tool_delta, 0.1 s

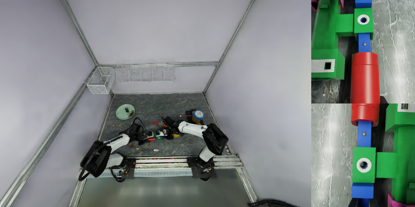R 60 851 296, -44 89 -10, -15 4 99, 12. L -72 860 277, 68 73 6, 13 -4 -99, 25. Camera 889, -1 78 62, 100 1 0

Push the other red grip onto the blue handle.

R506503494493501498488 L511496497504510506475
